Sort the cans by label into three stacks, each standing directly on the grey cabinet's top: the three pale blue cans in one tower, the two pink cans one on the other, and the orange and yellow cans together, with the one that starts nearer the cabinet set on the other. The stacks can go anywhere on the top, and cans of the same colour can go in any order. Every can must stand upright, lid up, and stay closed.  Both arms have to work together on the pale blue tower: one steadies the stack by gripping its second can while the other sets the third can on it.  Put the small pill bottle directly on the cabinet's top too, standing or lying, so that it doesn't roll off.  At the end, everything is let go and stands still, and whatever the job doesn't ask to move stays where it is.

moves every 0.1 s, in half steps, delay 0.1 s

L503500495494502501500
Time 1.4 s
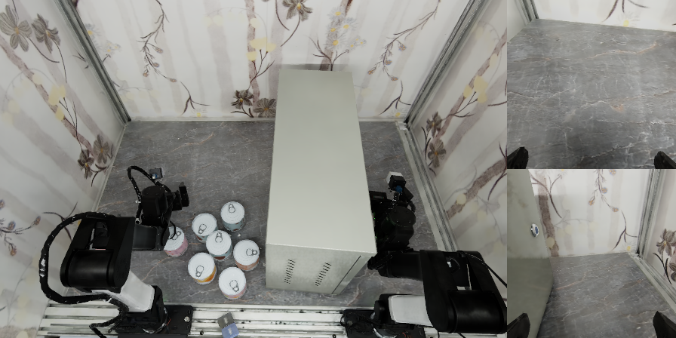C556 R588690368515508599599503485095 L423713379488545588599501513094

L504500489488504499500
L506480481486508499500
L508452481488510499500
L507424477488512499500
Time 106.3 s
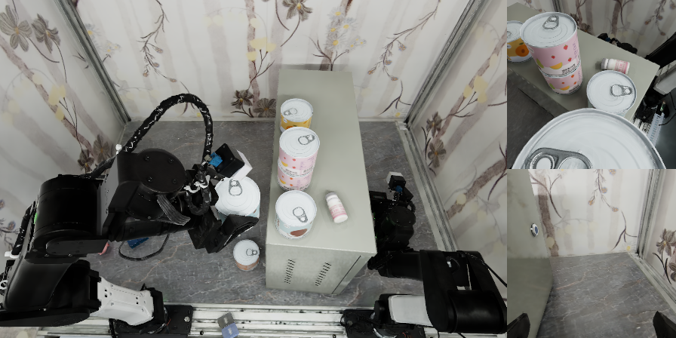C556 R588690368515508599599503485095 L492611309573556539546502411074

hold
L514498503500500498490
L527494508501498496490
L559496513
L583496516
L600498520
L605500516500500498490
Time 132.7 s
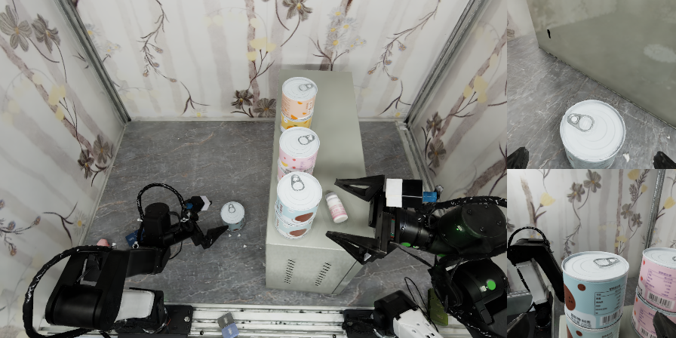C556 R530616309405494530530501595095 L469707349579532552555499417093

hold
hold
hold
hold
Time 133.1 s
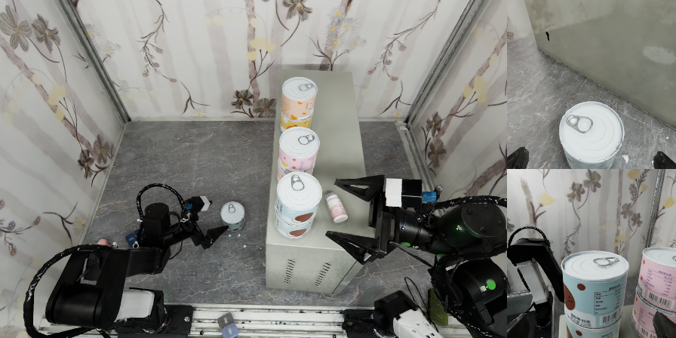C556 R530616309405494530530501595095 L469707349580531552555499416093

R494500511504502501500 L499504504502500500500
R489500522505506503500 L498506508506498501500
R474504535505506503500 L500516508506498499500
R462510543505506503500 L504522511508496500500
R458516544502506500500 L507526514506496499500
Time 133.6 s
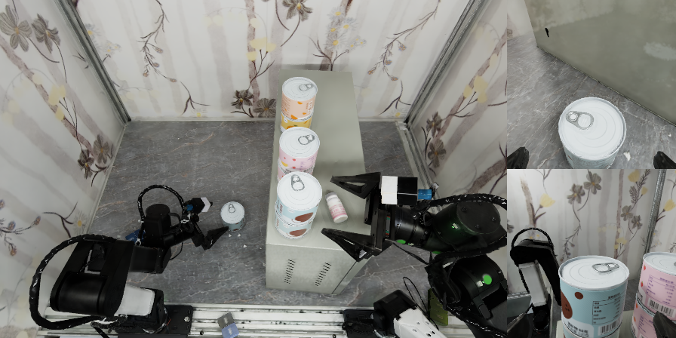C556 R527615310405493529529499596095 L469710349580532552555499416093

R463518541500508500500 L512522519508496500500
R464510535502508502500 L519516527511496498500
R461504528503506503500 L525518528509496498500
R467506520503504503500 L528512533509494498500
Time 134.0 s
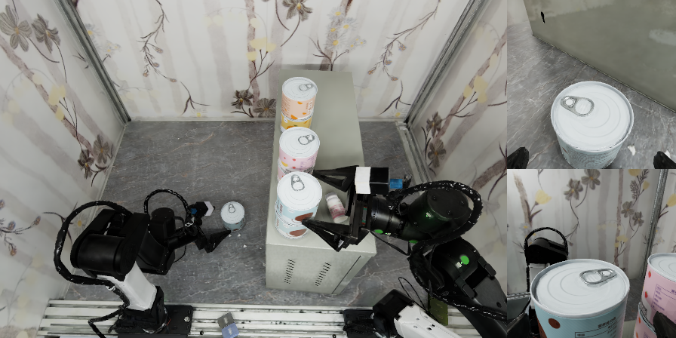C556 R519617315404494529529501596095 L471719349580534550554497416093

R474510515500502500500 L528502541511492498500
R488504508 L530496543511492498500
R496502507 L528498541507492497500
R501498504503504503500 L529500537504492499500
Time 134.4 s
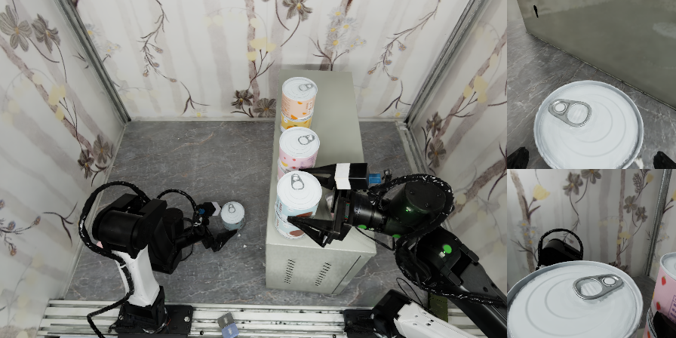C556 R515620317404497528528503596095 L475721352580533551554499416093

R503498503503504505500 L529502535502492498500
R503498503503502505500 L529502529500494498500
R503498503 L527502524500496500500
R503498503 L518500520
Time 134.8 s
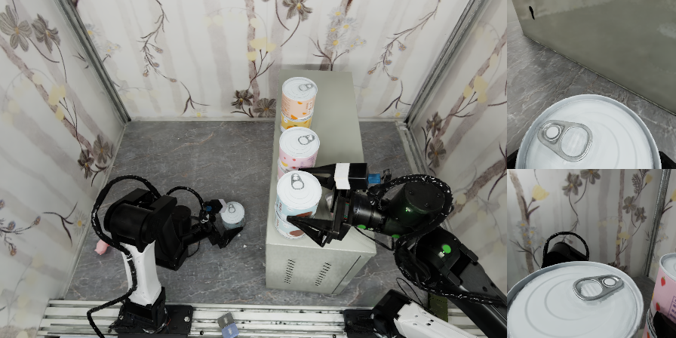C556 R514619317404496529529502596095 L479723356580532551554500416093

L511498517
L503502513
L504504511
L504504509
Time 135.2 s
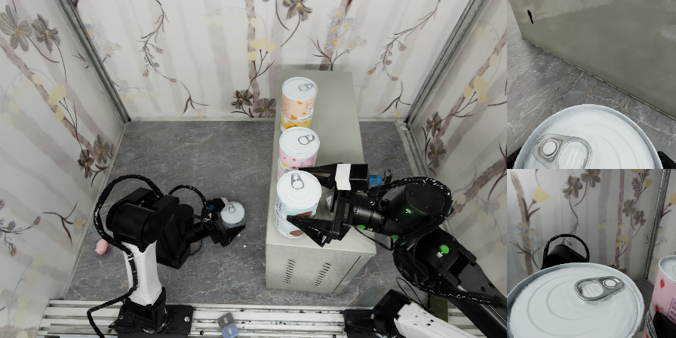C556 R515619317404494529529501596095 L480722356580531551554501416093

L504502509
L502502509
L501504506
L500504502
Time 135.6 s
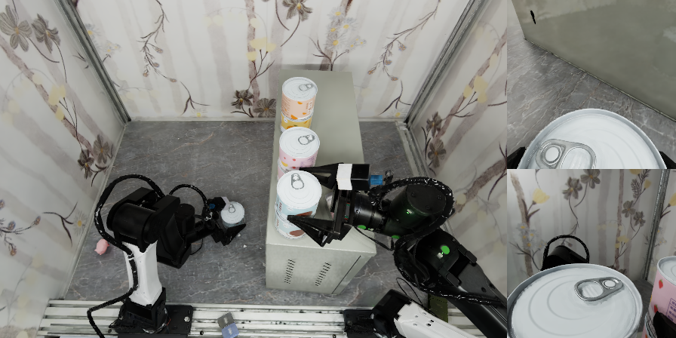C556 R515619317405494529529501596095 L481722358579531552555500416093

L500504498
L500504498
hold
hold
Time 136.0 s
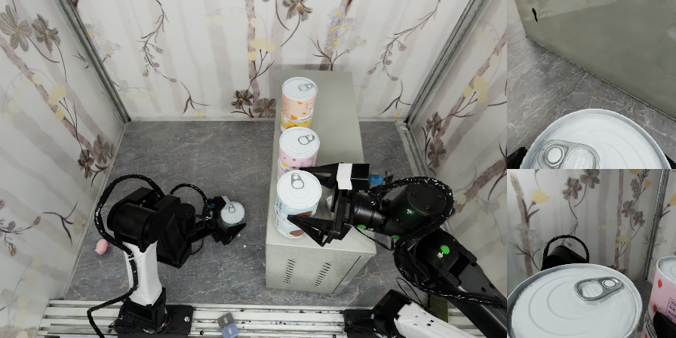C556 R515619317405494529529501596095 L481722358579532553556500417093

hold
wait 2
R500502500500502498472 L500498498500502498465
R500502500500502498472 L500498500500502498465
R500502500500502498485 L500498500502502498481
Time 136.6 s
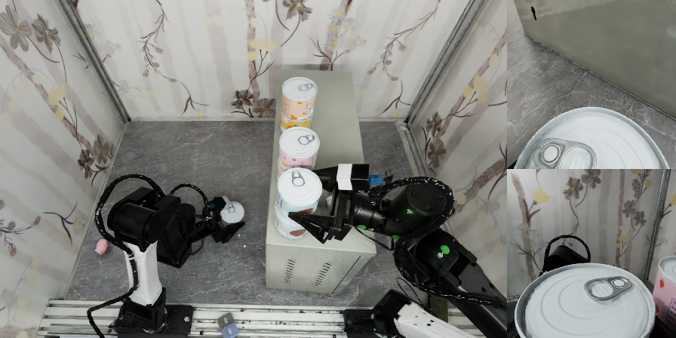C556 R515619317404494529529501596078 L481723358579532552555499417076

R500502500500500498493 L500498500502500500485
R500502500500500498493 L502498498502502500485
R500502500500500498493 L500498500500500500485
L498496498496500501490
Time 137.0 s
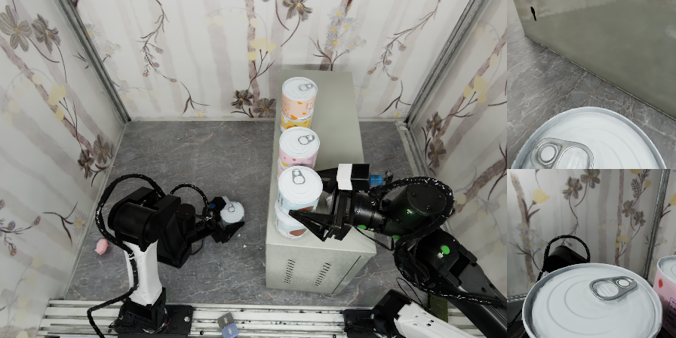C556 R515619317404494529529501596074 L481723358579532552555499417074

L499494496491498502490
L503470495489498502490
L507446495487498503490
L519412496491500502490
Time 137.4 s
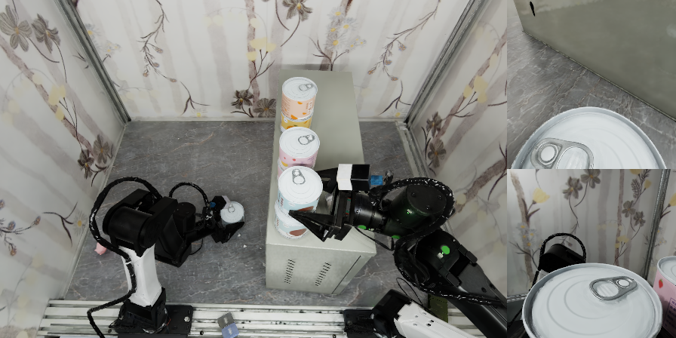C556 R515619317404494529529501596074 L481722357578536551556496417074

L531384499498502500490
L538366496500504500490
L537358492500504500490
L529352482
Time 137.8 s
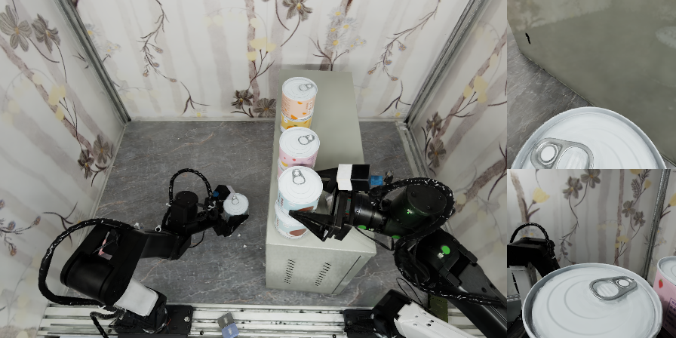C556 R515619317404494529529501596074 L486702355580536548552496415074

L524346474498502502490
L515342466
L511338459500500502490
L504336454500500502490
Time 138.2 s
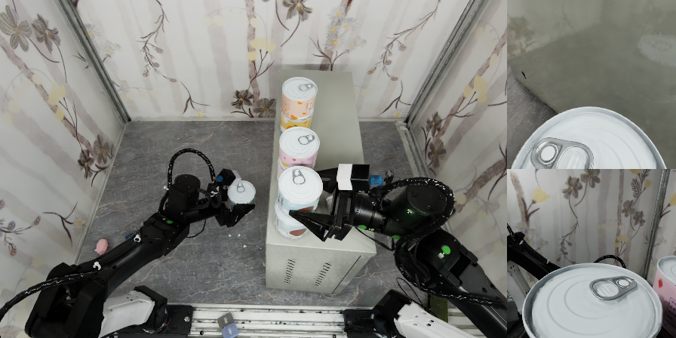C556 R515619317405494529529501596074 L491681352581537545550496413074

L499336447
L494336443502500500490
L491334437
L488334432504500499490
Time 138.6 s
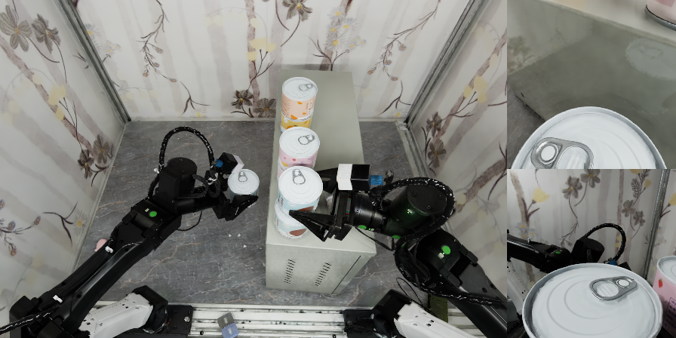C556 R515619317405494529529501596074 L493658345582539542547496412074

L489332428505498497490
L484334423507500497490
L482338420507500497490
L480348420504500499490
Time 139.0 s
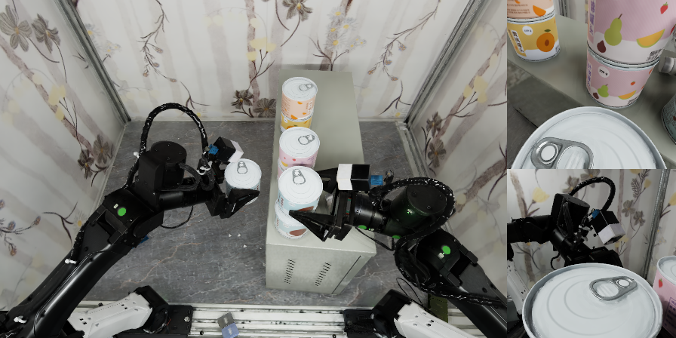C556 R515619317405494529529501596074 L494629332584538539544497410074

L481360418502500498490
L478374420502502498490
L474384421502502498490
L473404435505500497490
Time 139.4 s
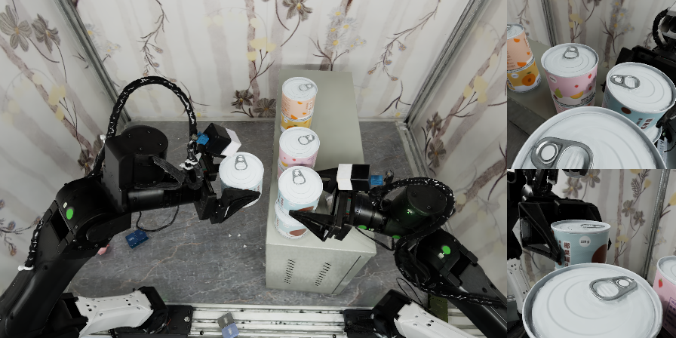C556 R515619317405494529529501596074 L494610320586538534538498407074

L473420445505500495490
L475442464506498493490
L480448477508498491490
L484458490508496490490
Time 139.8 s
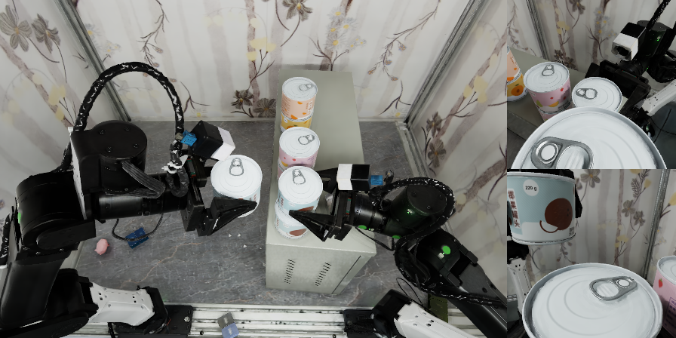C556 R515619317405494529529501596074 L493599310587538530533499406074

L486462497509496488490
L485464501509494488490
L488462499509496486490
L488460499509496486490
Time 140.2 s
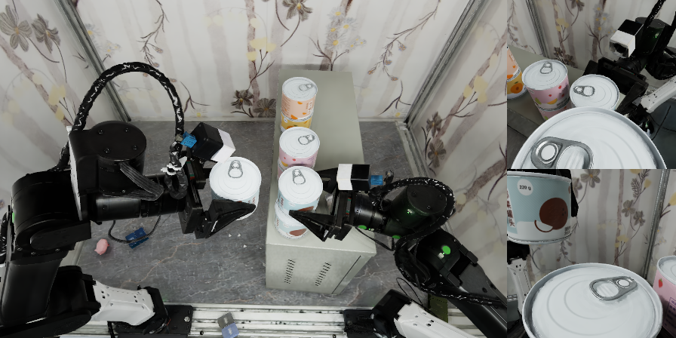C556 R515619317405494529529501596074 L493600309587540530533499406074

L490458500510496484490
L490458498510496484490
L492462498507498485490
L492466498507498487490
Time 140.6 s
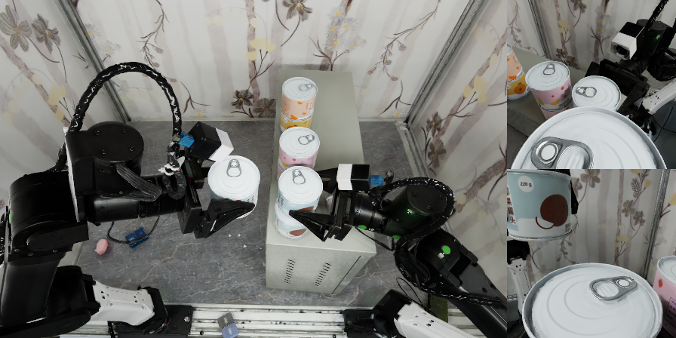C556 R515619317405494529529501596074 L493598309587538532534500406074

L494474499504500491490
L498486502501500494490
hold
L504504501
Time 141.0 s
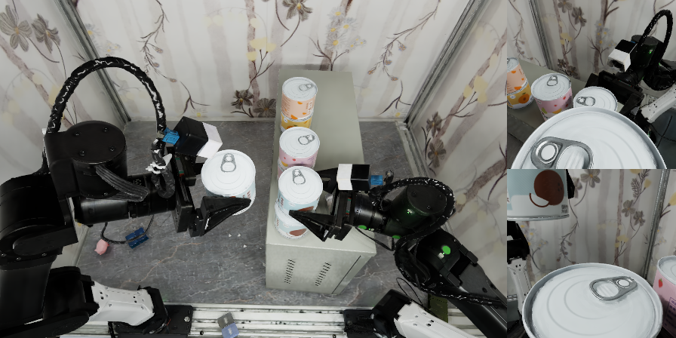C556 R515619317405494529529501596074 L492594309589532533534501406074

L504506501
L504508501
L504508501
L504508501
L502506500
L502506500
hold
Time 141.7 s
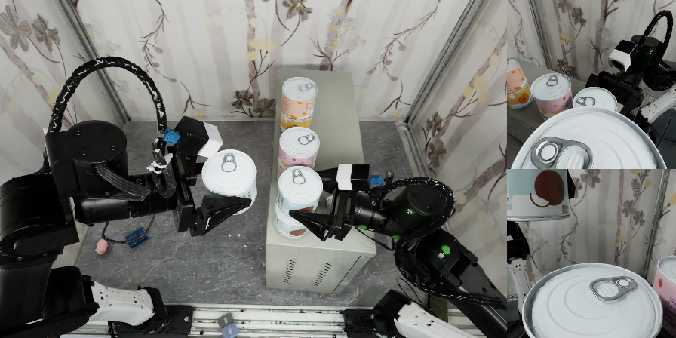C556 R515619317405494529529501596074 L492594309589532533534501406074

L502504500
hold
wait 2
R500500502498502500490
R501498504
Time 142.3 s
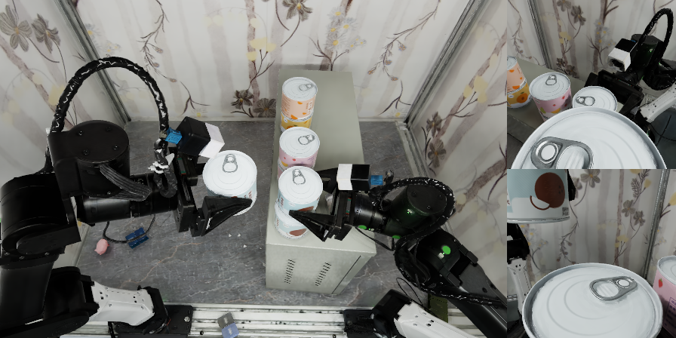C556 R515619317405494529529501596074 L492594309589533532534500406074

R500496500498504500490
R499494496
R498492491
R497492487
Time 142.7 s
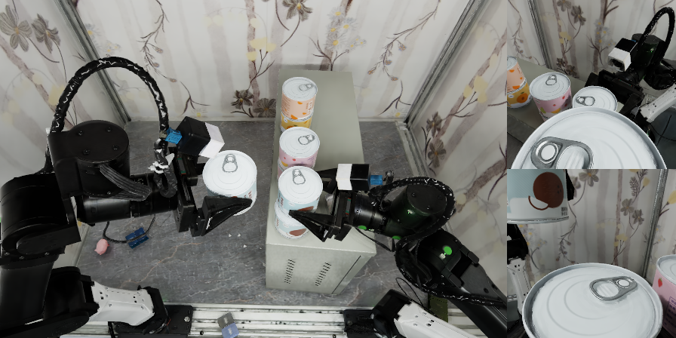C556 R515619317405495531531502595074 L492594309589533532534500406074

R497494487502500502490
R497494485
R497498487
R497502487503494503490
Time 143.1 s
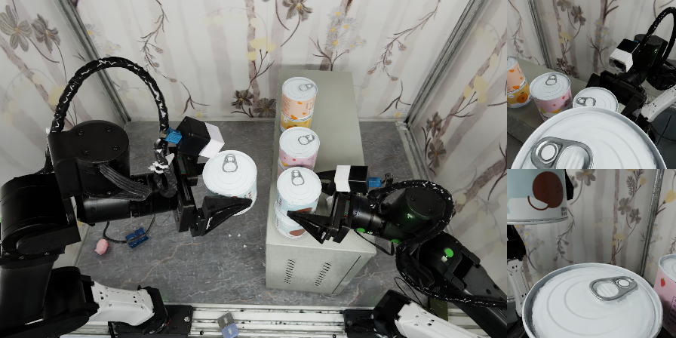C556 R514619317406496533533502595074 L492594309589533532534500406074

R498502489503494503490
R498502489503494503490
R498502489502494502490
R498502489502494500490
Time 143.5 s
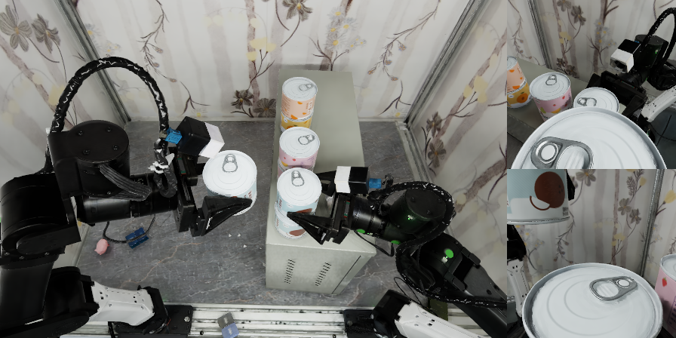C556 R514619316406495533533502595074 L492594309589533532534500406074

R498502489502494500490
R498502489502494502490
R498502489502494502490
R498502491
R495500495
R497502497
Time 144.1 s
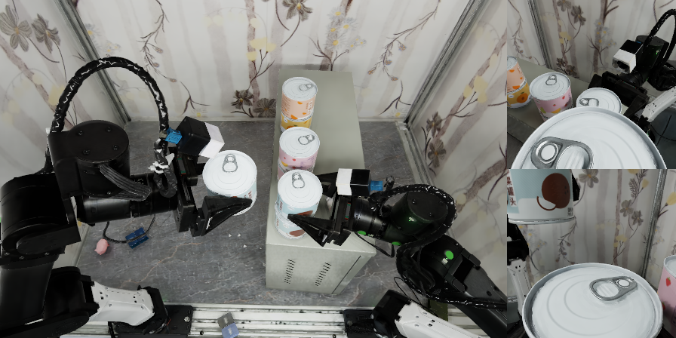C556 R514619315405494531531501595074 L492594309589533532534500406074

hold
hold
hold
hold
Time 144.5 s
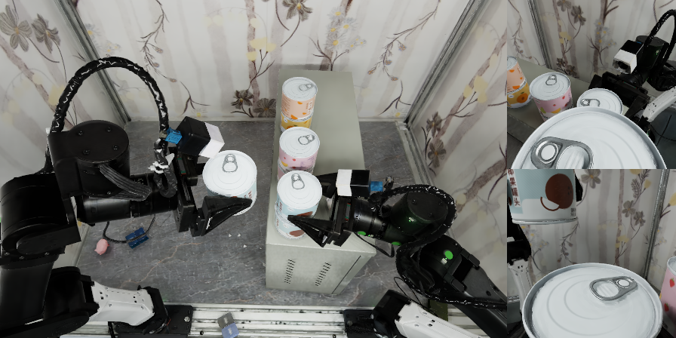C556 R514619315405494530530501595074 L492594309589533532534500406074

L511496504500498498490
L524490511501496496490
L557492519
L587492525
L607496527
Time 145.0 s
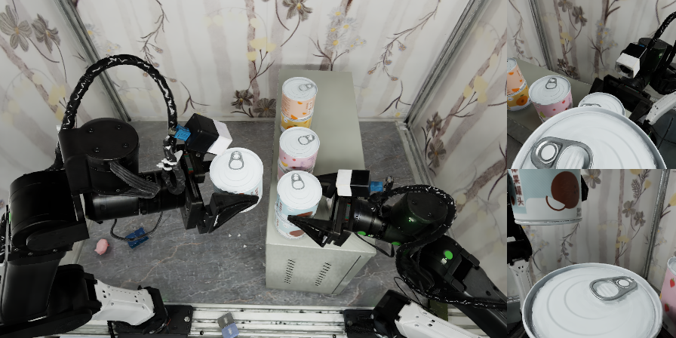C556 R514619315405494530530501595074 L496595310589533533534500406074

L609496528501496496490
L591494524503494495490
L574488518504496493490
L549482511504496491490
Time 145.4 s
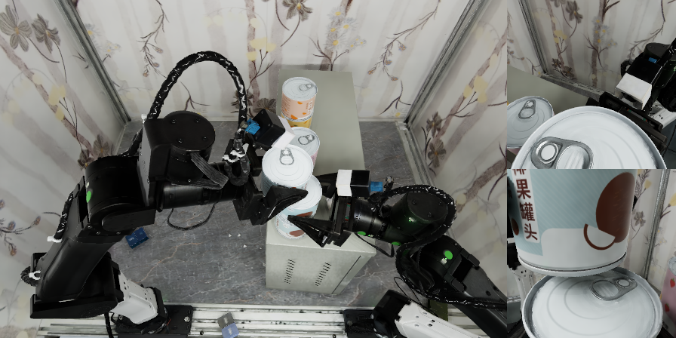C556 R514619315405494530530501595074 L514598314588536531533501406074

L531478507504498491490
L516482501504498491490
L509486498504498491490
L505496497504498493490
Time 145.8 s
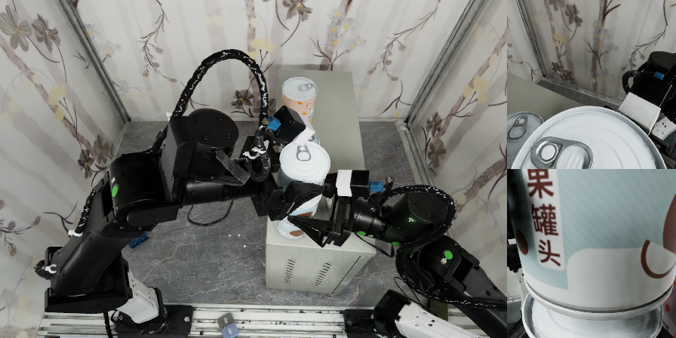C556 R514619315405494530530501595074 L519598316588534532534501406074

L499504496
L491500492501498494490
L486492491504498491490
L484496490502500492490
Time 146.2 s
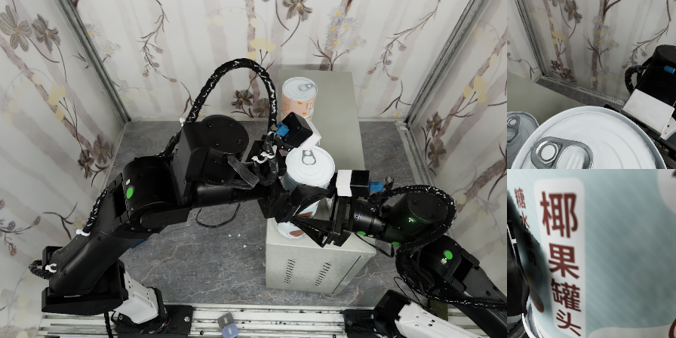C556 R514619315405494530530501595074 L521602317588535532534501406074

L486504491501500496490
L490504492
L491504494
L493504494
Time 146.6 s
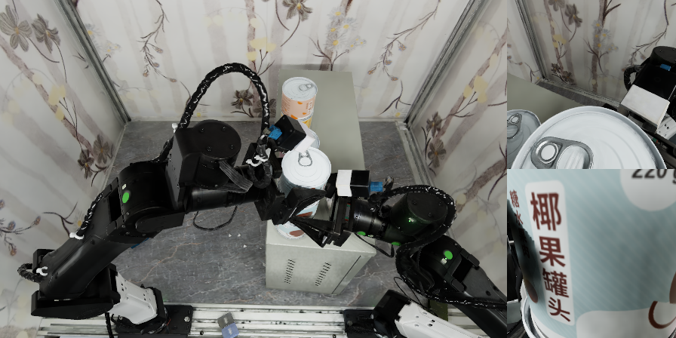C556 R514619315405494530530501595074 L520602316589533532534501406074

L493504494
L491504494
L491504494
L493504494
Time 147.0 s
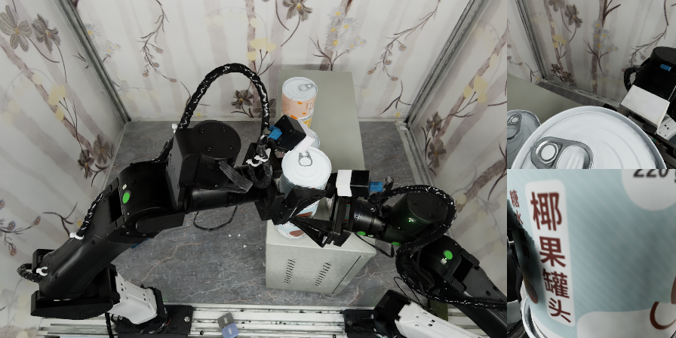C556 R514619315405494530530501595074 L520602316589532532534501406074

L493504494
L497504497
L496504499
L496504499
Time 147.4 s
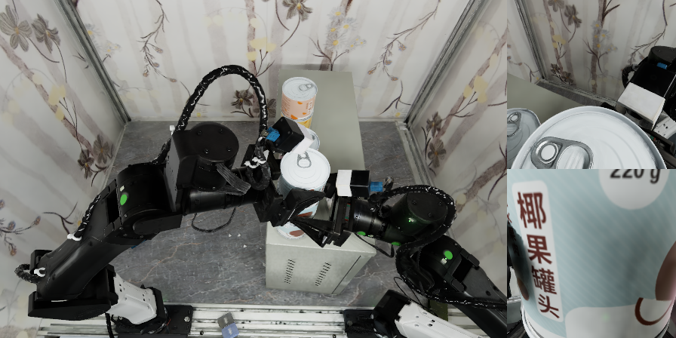C556 R514619315405494530530501595074 L520602315589532532534501406074

L498504500
L498504500
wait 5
L498502500500500502521
L498502500500500502521
L498502500500500502516
L500504500
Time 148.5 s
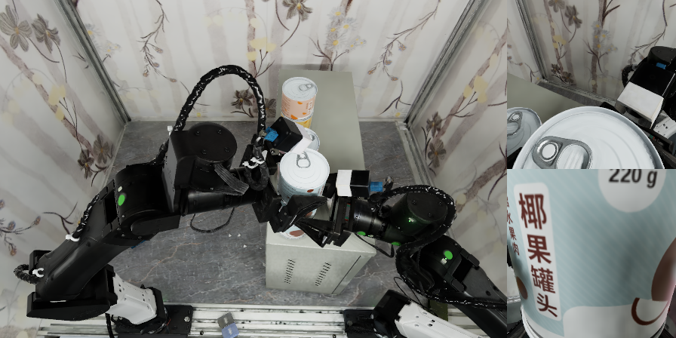C556 R514619315405494530530501595074 L519601315589532532534501406093

L502506500
L504508501
L489512496499500506500
L475514491498500508500
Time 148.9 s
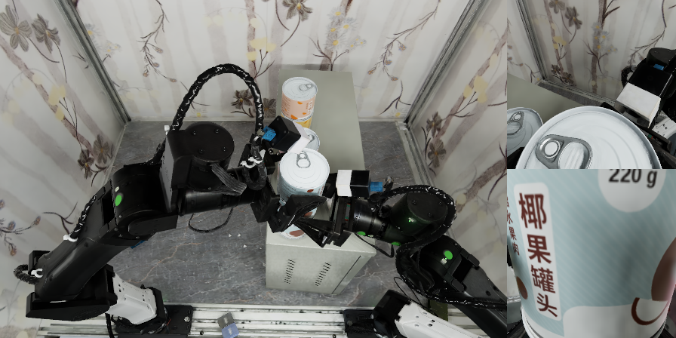C556 R514619315405494530530501595074 L519601315589532532534501406093

L441508479498500508500
L409500468498500508500
L384494459
L376496457
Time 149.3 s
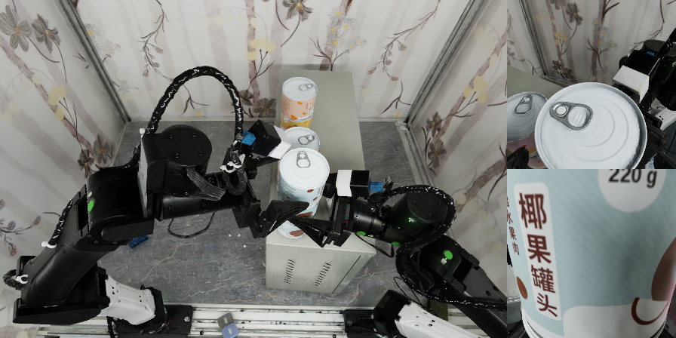C556 R514619315405494530530501595074 L507599311589533533534501406093

R500500500500500498521 L395500463499500506500
R500500500500500498521 L416506472499500506500
R507498495500498500515 L450510483499500506500
R515484489503498505500 L475510491499500506500
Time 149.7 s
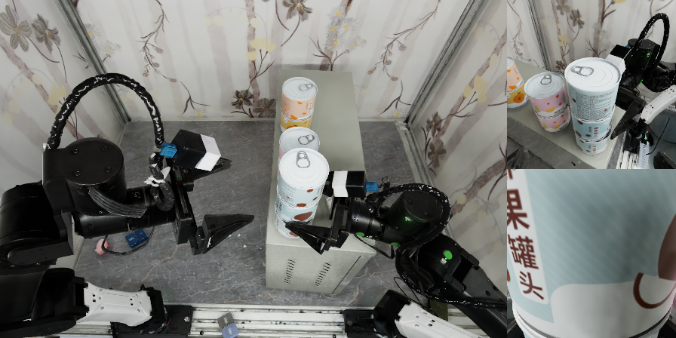C556 R514622315405498530530504595094 L490595305589530533534501406093

R519480486505496505500 L497512497
R526476483507496508500 L506514501
R529472482509496508500 L509514504
R529472480509496508500 L509512504
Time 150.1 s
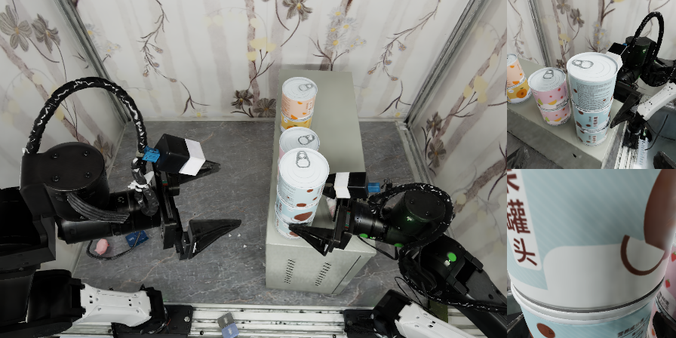C556 R516623314405500530530505595094 L487595304589531533534501406093

R527474477507494508500 L509510504
R529476478505492507500 L509510504
R535476473505492507500 L509510504
R539478470505490507500 L507506504
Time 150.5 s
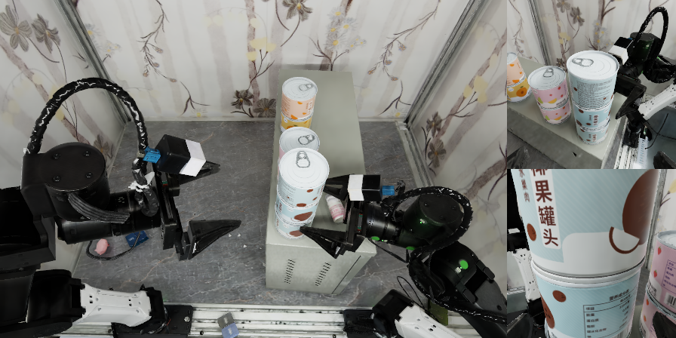C556 R521623313405499531530504595094 L487595304589531533534501406093

R543476464505490507500 L505506503
R543476464507490508500 L503504503
R539472463509488508500
R531476468509488506500
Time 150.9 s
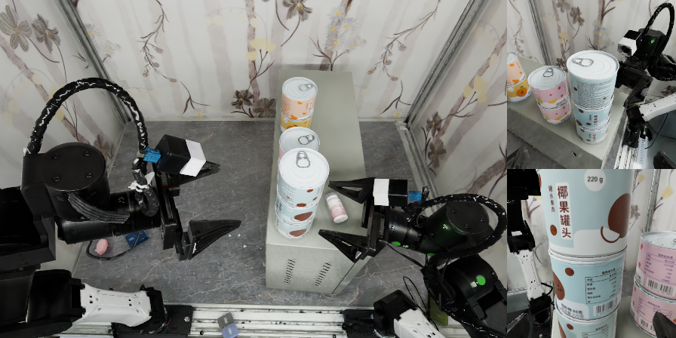C556 R529621311405496532532504595094 L487595304589531533534501406093

R522480474509490504500
R515478477512494503500
R507478479512494503500
R504478482512494503500
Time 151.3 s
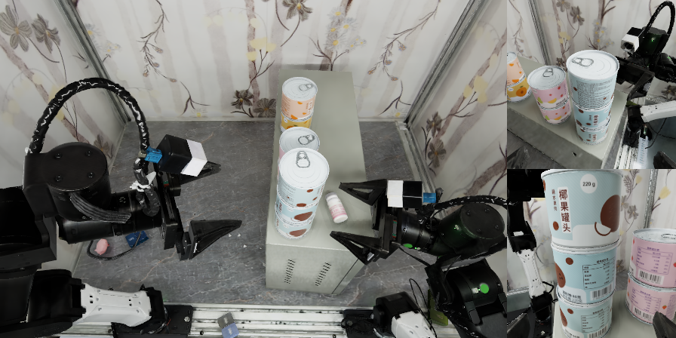C556 R533621310405496532532505595094 L488595304589532533534501406093

R503478484510496502500
R503478488510496502500
R501478488509498504500
R501478488509498504500
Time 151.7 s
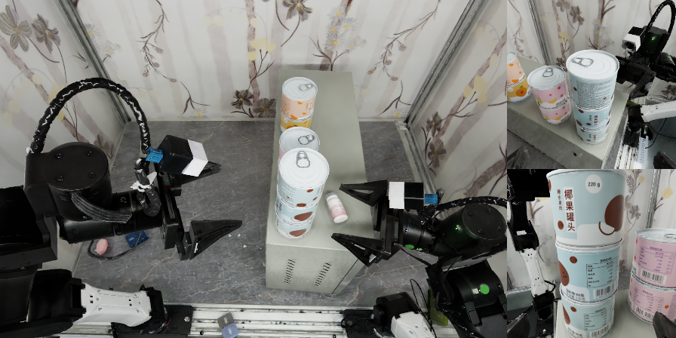C556 R533621309405496531530504595094 L488595304589532533534501406093

R502480490510498502500
R501484494508500502500
R501488494
R501490496
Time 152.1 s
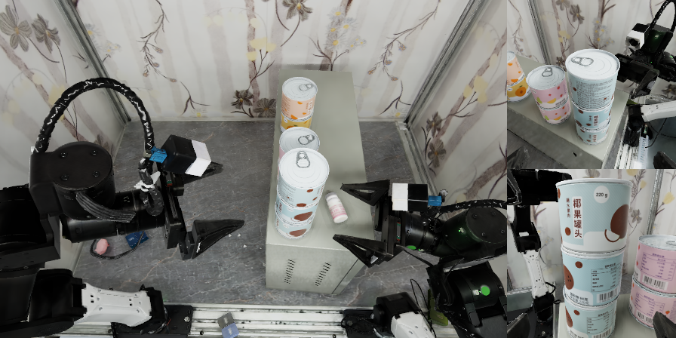C556 R533619308405494530530502595094 L489596304589533533534501406093

R500492498
R501494496
R500494498
hold
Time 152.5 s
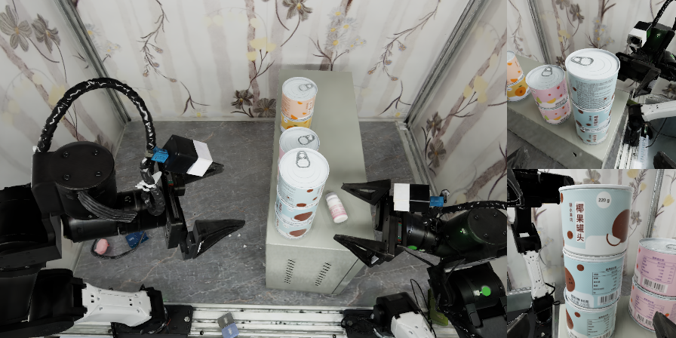C556 R533619308405494530530501596094 L489596304589533533534501406093

hold
hold
hold
hold
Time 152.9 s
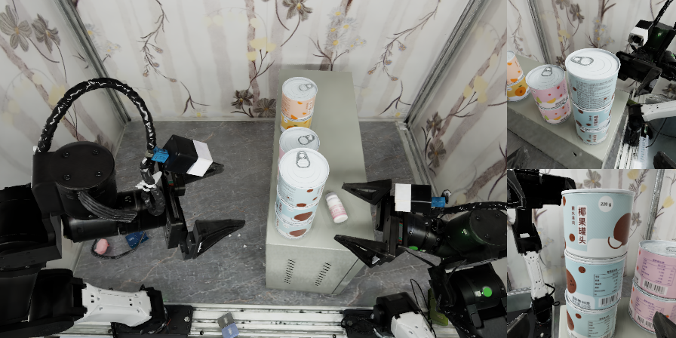C556 R534618308405493530530500596094 L489596304589533533534501406093

hold
hold
hold
hold
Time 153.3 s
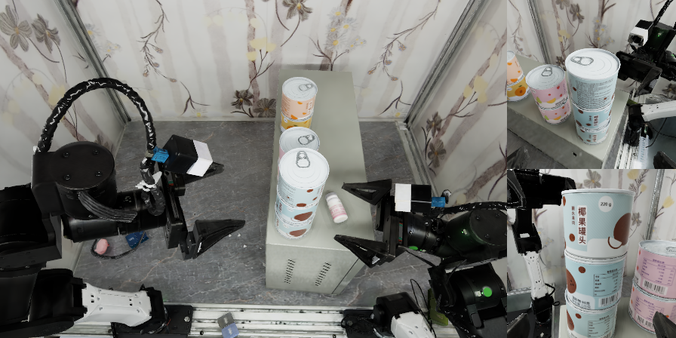C556 R534618308405493530530500596094 L489596304589533533534501406093

hold
hold
hold
hold
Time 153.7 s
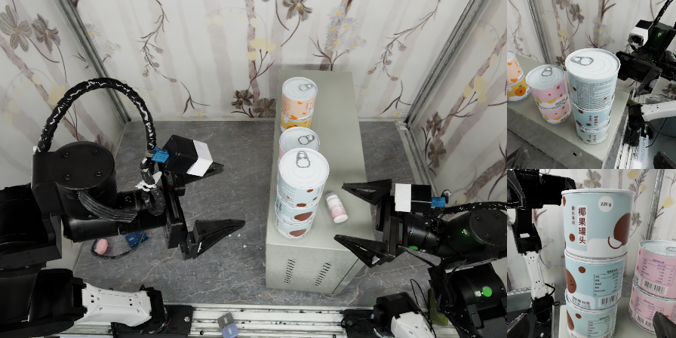C556 R534618308405493530530500596094 L489596304589533533534501406093

hold
hold
hold
hold
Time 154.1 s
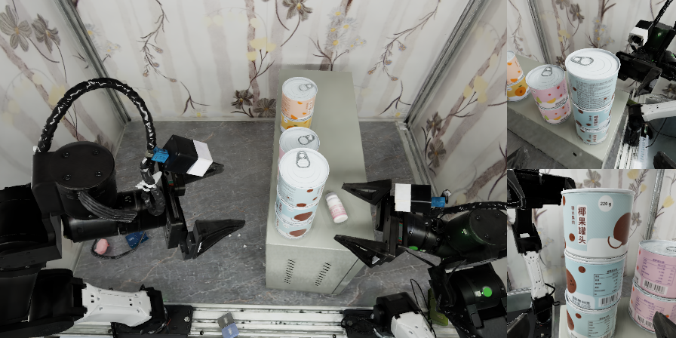C556 R534618308405493530530500596094 L489596304589533533534501406093

done
